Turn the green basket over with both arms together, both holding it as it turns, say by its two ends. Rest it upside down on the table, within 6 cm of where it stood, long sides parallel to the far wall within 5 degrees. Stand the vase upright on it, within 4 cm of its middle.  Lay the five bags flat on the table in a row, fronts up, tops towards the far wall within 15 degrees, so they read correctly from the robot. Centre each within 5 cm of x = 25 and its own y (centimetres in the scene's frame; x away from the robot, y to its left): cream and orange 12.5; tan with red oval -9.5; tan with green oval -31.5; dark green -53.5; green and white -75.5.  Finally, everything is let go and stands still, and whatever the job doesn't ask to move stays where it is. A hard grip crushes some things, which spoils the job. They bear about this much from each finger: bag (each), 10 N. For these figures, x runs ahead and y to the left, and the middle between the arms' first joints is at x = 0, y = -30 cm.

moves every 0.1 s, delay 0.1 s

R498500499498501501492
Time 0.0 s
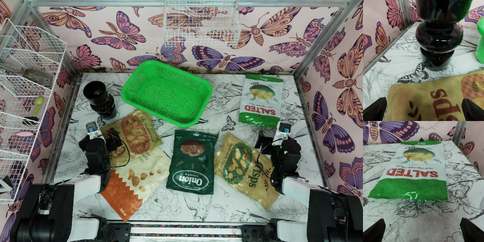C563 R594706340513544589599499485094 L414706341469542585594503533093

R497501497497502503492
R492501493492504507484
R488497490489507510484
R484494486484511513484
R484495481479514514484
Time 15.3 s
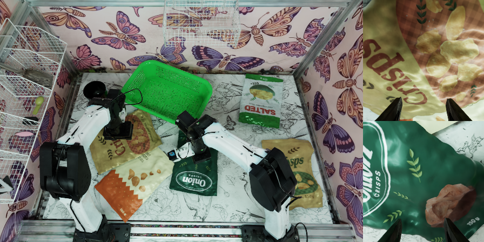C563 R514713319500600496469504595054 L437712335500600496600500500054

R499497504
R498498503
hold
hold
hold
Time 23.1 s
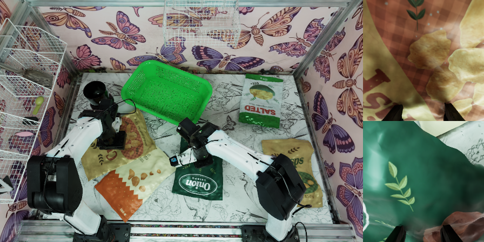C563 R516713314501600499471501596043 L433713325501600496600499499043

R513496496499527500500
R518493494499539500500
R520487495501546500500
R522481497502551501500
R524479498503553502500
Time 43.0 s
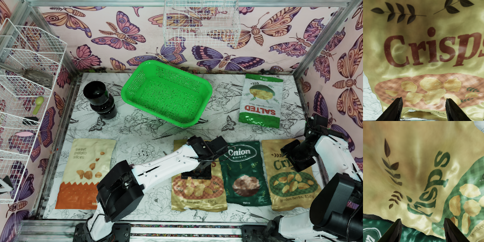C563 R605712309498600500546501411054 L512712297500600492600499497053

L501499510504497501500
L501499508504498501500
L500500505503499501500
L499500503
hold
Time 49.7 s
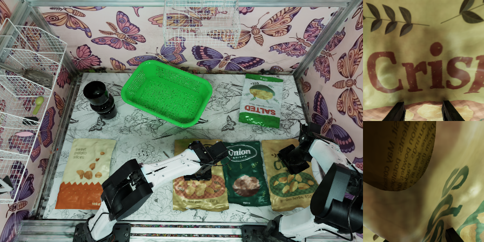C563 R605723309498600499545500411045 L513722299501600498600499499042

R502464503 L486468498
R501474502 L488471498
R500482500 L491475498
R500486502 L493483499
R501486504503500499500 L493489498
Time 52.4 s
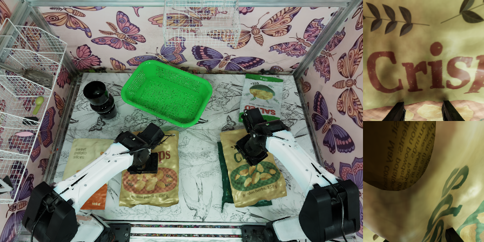C563 R557706313496600501557503418045 L463705301502600497600498503042

R422509491496507498500 L464543498500504501500
R423509491497507498500 L486545502501505500500
R424511491498508497500 L502535506503506500500
R425512492499509496500 L504528507502504500500
R430523494500512495500 L503519505
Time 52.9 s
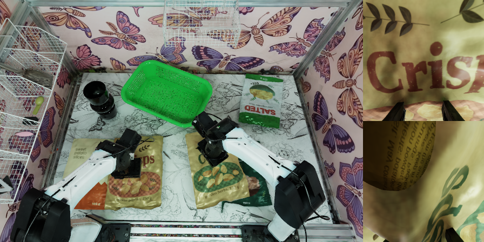C563 R522706311495600500558504419045 L450716299502600497600498503042

R437533495500516494500 L502514502
R466544498499514493500 L501512499
R489550501499512493500 L500512496
R504541502500508494500 L499512495497501502500
R507532503501506495500 L499512495497501502500
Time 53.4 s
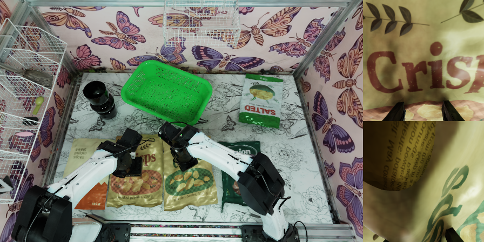C563 R500716309496600500550502414045 L451717301503600500600497502042

R507524503501504496500 L499510496
R508521502500503495500 L500506498
R509520501500502495500 L500502500
R510519500499502494500
R510519500499502494500
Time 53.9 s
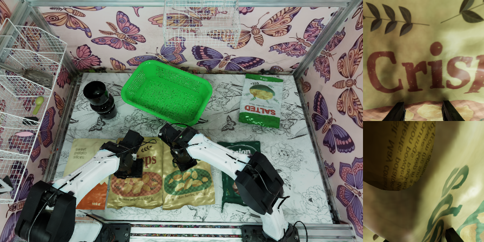C563 R499718310495600502548504412045 L451720300502600497600498501042

R511519499499502494500
R510517499499502494500
R507511499499501496500
R502503501
hold
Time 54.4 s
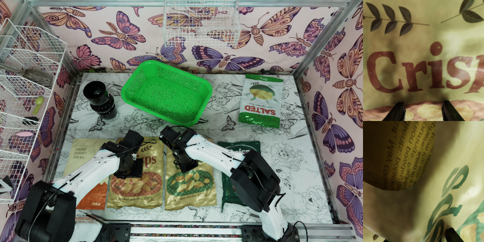C563 R502723310500600500547500412045 L450720300501600497600499501042

hold
hold
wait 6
R499499500500500500509 L500500500500500499511
R499499500500500500509 L500500500500500500511
R499499500500500501506 L500500500500500500507
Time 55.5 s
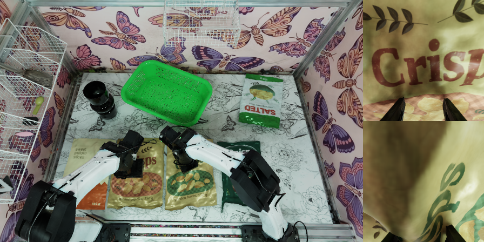C563 R502723310501600500547500412050 L450720300501600497600499501049

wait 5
R500496500 L500497500
R499492499 L500494500
R502479502499497501500 L500479501
R505465504498493501500 L500465501
R518462516496481503500 L501452503503500499500
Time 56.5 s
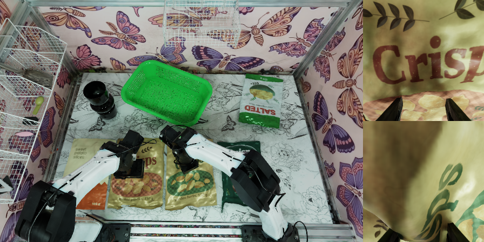C563 R503722310501600500547499412054 L450719300501600496600499501053

R533464526493469504500 L501446502504501499500
R549470535493461505500 L499458497501500500500
R555473539493457506500 L498472494498500500500
R558477540496454506500 L497486493497500501500
R558480541498452507500 L498490495
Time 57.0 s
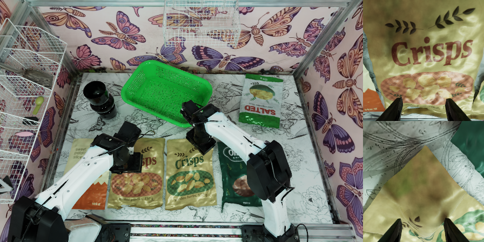C563 R520711326496600494570498429054 L451705302502600499600498501053

R560488542500451507500 L500491499
R561495544501451507500 L501491501
R561501545503451506500 L501492502
R560503545506451507500 L501492503
R559503546510451507500 L501493503
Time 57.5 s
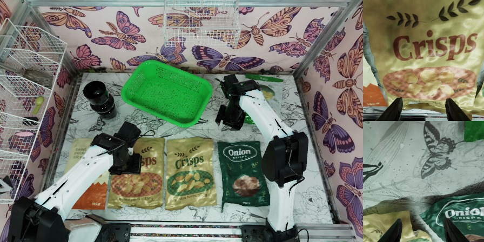C563 R548706347491600496595507469054 L450704300501600497600499501053

R559502548513451507500 L501494502
R558504551517450506500 L500497500
R558506552520449505500 L500498500
R555511551523449505500
R553513553526448505500
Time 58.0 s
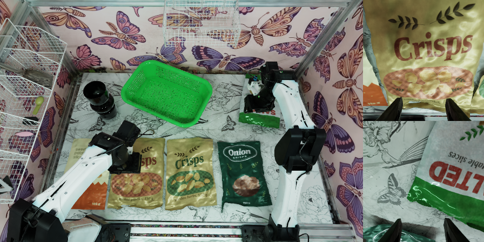C563 R578706367485599507597513520054 L451703301502600498600498501053

R543515549527451505500
R533516544527455506500
R515513531521464506500
R502507523517471505500
R490502516512480505500
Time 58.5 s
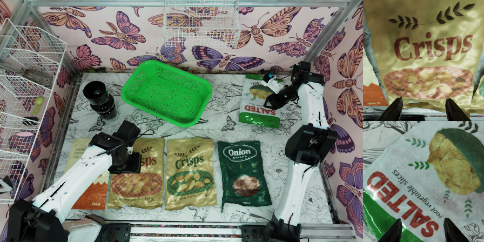C563 R600713381474594523578506562054 L451703301502600498600498501053

R487499511508486504500
R489499510506491504500
R490502508504494504500
R490505504502496504500
R490506503501496504500
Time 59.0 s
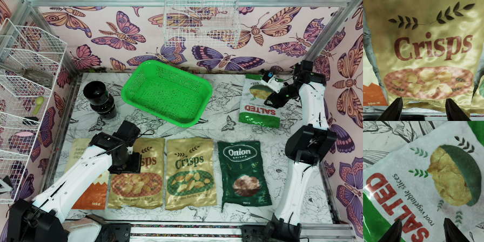C563 R599711384470592527570502571054 L451703301502600498600498501053

R492506503501497503500
R494506502501498502500
R496502502
R497499502
R498495501
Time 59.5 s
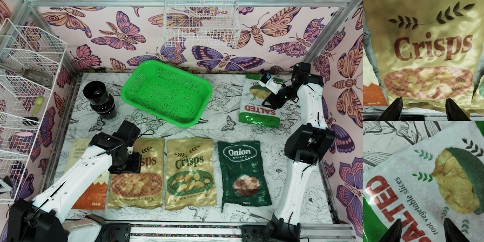C563 R597714384467591526568504573054 L451703301502600498600498501053

R499495501
R500495500
R501495499
R501495499
R501494500
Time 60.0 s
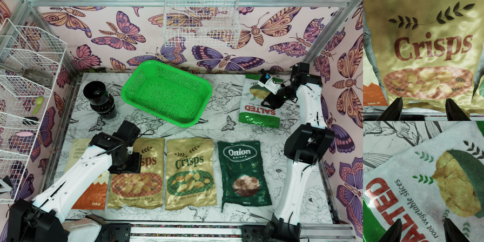C563 R596715385466590526568504574054 L451703301502600498600498501053

R501491501
R502490501
R502491501
R502491501
R501493501
R501496501
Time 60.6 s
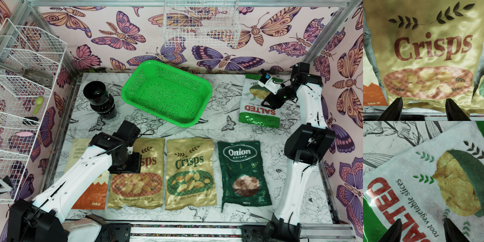C563 R596714385466590527568503574054 L451703301502600498600498501053

hold
hold
R501502499
R501503499
R501503499
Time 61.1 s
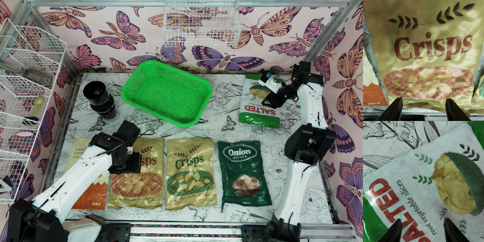C563 R596712385467590528568502574054 L451703301502600498600498501053

R501506499
R501509500
R501512500
R501515500
R501515501
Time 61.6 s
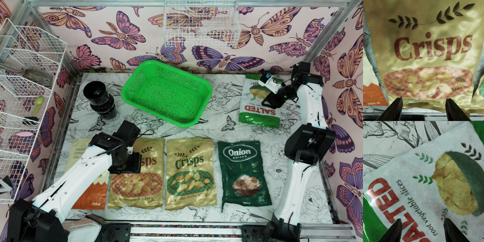C563 R596714385466590527568503574054 L451703301502600498600498501053

R501513502
R502510503
R501512501
R501511502
R501513501
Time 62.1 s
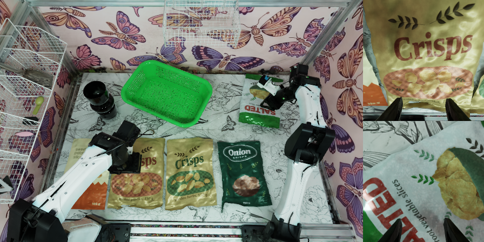C563 R596717385466590527568503574054 L451703301502600498600498501053

R501512501
R501513501
R501513501
R502510502
R502510502
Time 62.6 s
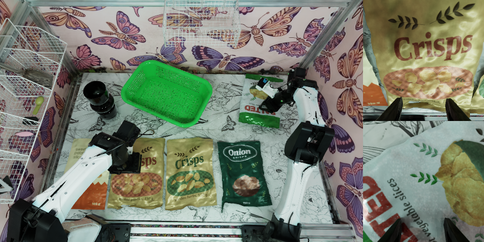C563 R596722384466590526568504574054 L451703301502600498600498501053

R501509501
R502506501
R502503502
R501503501
R501503500
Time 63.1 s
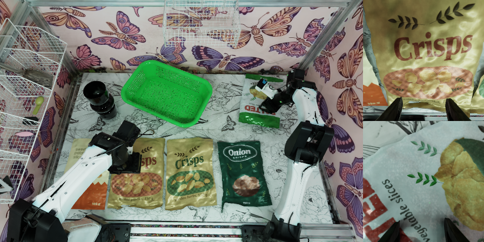C563 R596723385466590527568503574054 L451703301502600498600498501053

R501503500500500500489
R501502499500500500489
R501501500500500500494
hold
hold
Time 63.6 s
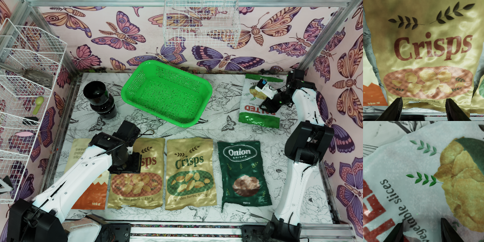C563 R596724385466590527568503574045 L451703301502600498600498501053

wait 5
R500496500
R500491500
R500479500
R500467500
R500469499
R499479496
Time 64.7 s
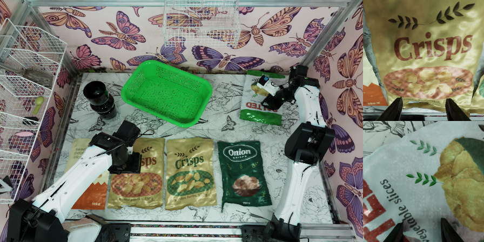C563 R597716387467590530568501574045 L451703301502600498600498501053

R498495492495500501500
R498505492495500501500
R499513493495500501500
R499515494495500501500
R499513495496500501500
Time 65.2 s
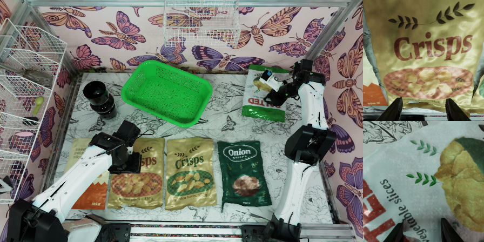C563 R597710386467589530568500574045 L451703301502600498600498501053

R499512496496500501500
R499512496496500501500
R499511497497500500500
R500510499
R500507500
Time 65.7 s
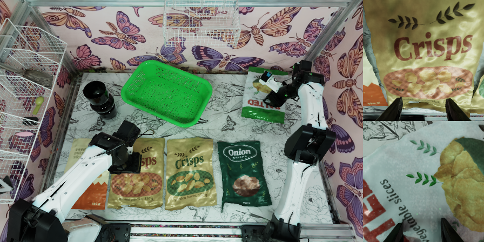C563 R596711385467590528568502574045 L451703301502600498600498501053

R500506500
R500506500
R500504501
R500501502
R500499502
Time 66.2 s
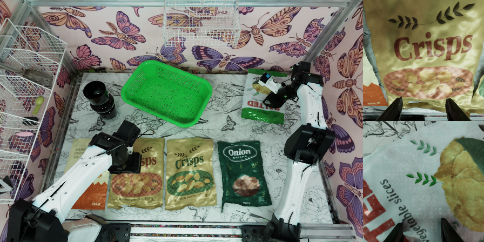C563 R596713385467590527568503573045 L451703301502600498600498501053

R500498502
R500497502
R500497501
R500497501
R500497501
R500497501
R500497501
R500497501
R500497501
R500497500
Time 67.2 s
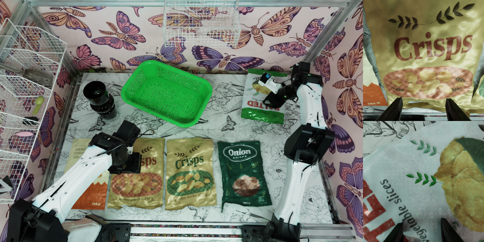C563 R597713385467590527568502573045 L451703301502600498600498501053

hold
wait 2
R499498496498502501500
R498495494498505500500
R495490487495514501500
R493482480494523501500
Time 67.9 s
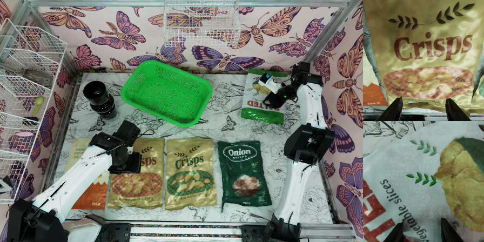C563 R596715384467591525569505572045 L451703301502600498600498501053

R492466480496534500500
R493455483499542498500
R495457485502547497500
R497467482501550496500
R499478479501552496500
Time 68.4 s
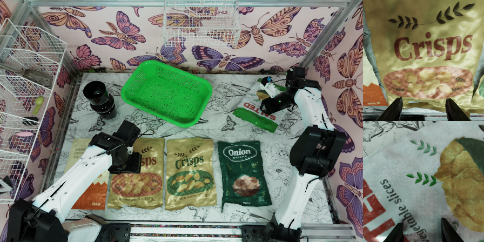C563 R592709371478595524592512538045 L451703301502600498600498501053

R501484478501553495500
R503485476502554495500
R504484476504555494500
R506484473505555494500
R507486470506555494500
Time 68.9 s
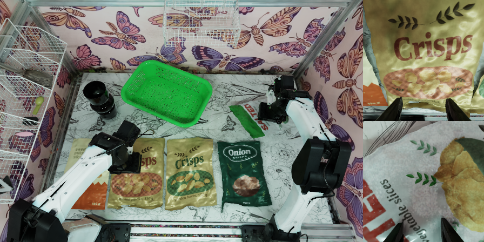C563 R588708357499597524598506480045 L451703301502600498600498501053

R509488465505555494500
R511490461505555494500
R514492457504555494500
R517494453503555495500
R522496453503555494500
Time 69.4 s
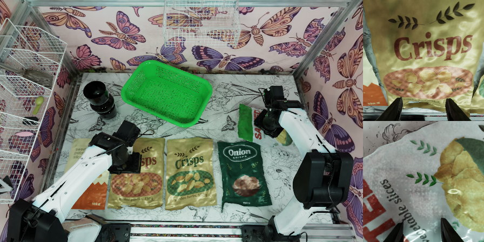C563 R587707342518597517569500427045 L451703301502600498600498501053

R526497454503554494500
R532498454503554491500
R537499453503553489500
R547501450502553486500
R554502446501552484500
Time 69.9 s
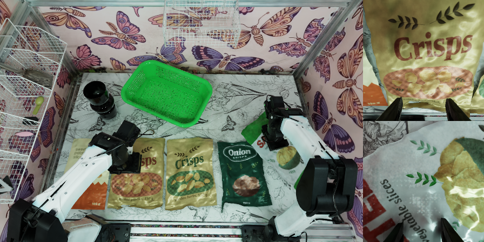C563 R594710326529596501514497401045 L451703301502600498600498501053

R555508447501549485500
R554514449500546486500
R537522465501531489500
R522529481502518491500
R510526492501507493500
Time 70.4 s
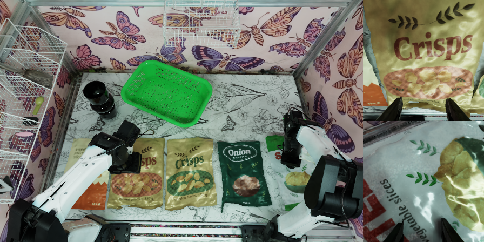C563 R610717309535592481459497409045 L451703301502600498600498501053

R506520496500503494500
R506509497500502494500
R505504496500501495500
R505502493498501495500
R504502491497501496500
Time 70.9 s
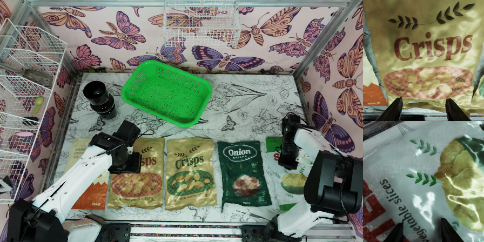C563 R611723310536592483456501410045 L451703301502600498600498501053

R504501490497501496500
R504501490496501496500
R504501492497500496500
R503500494498500497500
R501500495
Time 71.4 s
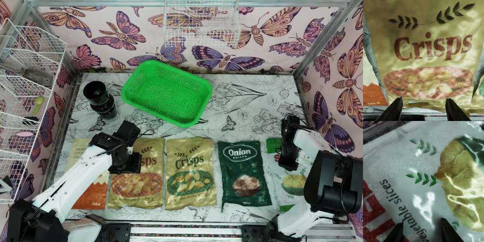C563 R611723309538591481455500411045 L451703301502600498600498501053

R500500498
hold
hold
hold
R500500499499500500509
R500500499499500500509
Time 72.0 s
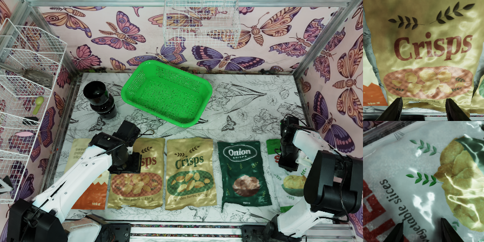C563 R612723308539590481455500411046 L451703301502600498600498501053

R500500499499500500506
hold
hold
hold
R500496501
R500492501
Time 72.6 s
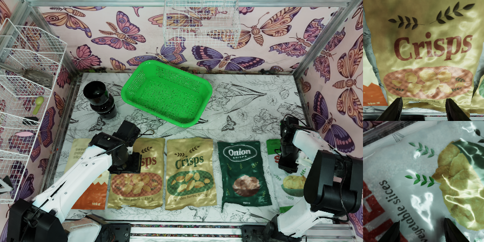C563 R612723308539590480455499411053 L451703301502600498600498501053

R499479503501496501500
R498466506502492501500
R492464514503478502492
R486467520503464504492
R481475524503454504488
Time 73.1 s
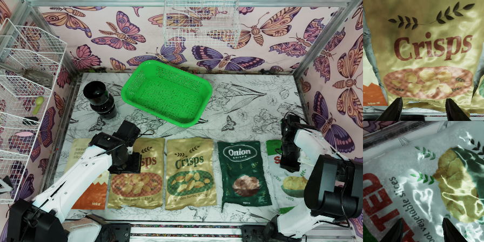C563 R610717308540590482465498407048 L451703301502600498600498501053

R479482525502449503492
R476486529503447502500
R473486535505446502500
R469485540508446501500
R467484542510446501500
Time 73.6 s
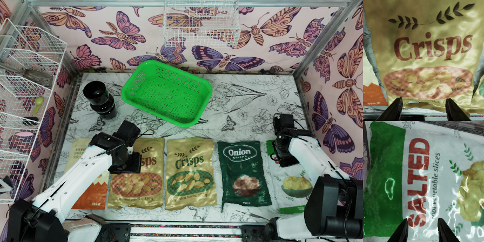C563 R603712314541591506524495403038 L451703301502600498600498501053

R463484545514446500500
R460483548517445500500
R455482552521446499500
R451480556524446500500
R448477558527447499500
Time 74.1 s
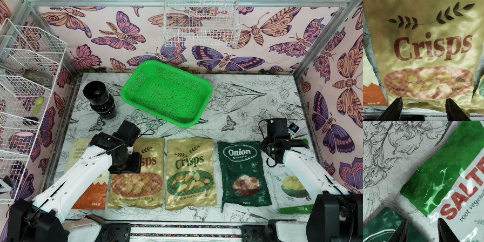C563 R591712325528589535576501435038 L451703301502600498600498501053

R446475559530447499500
R445471557533447497500
R445468556535447496500
R446467553536448493500
R446468551537449490500
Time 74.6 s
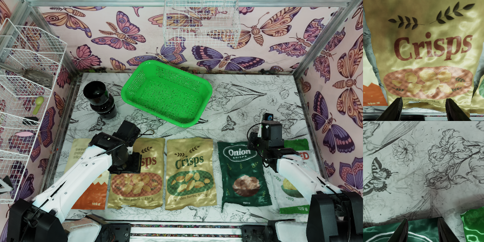C563 R576712339501578562599507490038 L451703301502600498600498501053

R448468545538450486500
R449465541539451484500
R451462538542453482500
R452460535544455481500
R454461531545457479500
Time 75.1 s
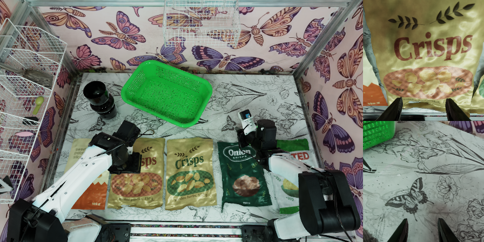C563 R562712352475561575589485542038 L451703301502600498600498501053

R455461527546458478500
R457460524549461476500
R458458524551463476500
R459455523554465476500
R460453523556467476500
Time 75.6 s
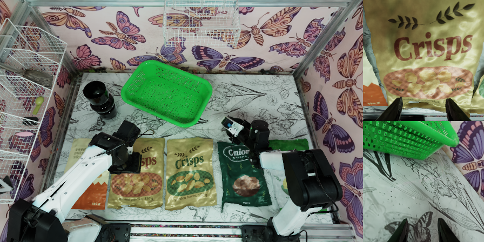C563 R549712359455544578554444563038 L451703301502600498600498501053

R462454520557469476500
R463456517558471475500
R467459512556475477500
R469461509553479479500
R476463505545483485500
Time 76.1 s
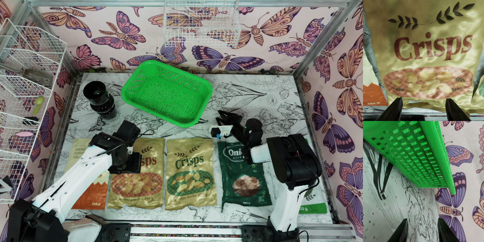C563 R538710366440523577514408538038 L451703301502600498600498501053

R481464503537487489500
R487465500528490494500
R490468499522492497500
R491471499517493499500
R492474499515494500500
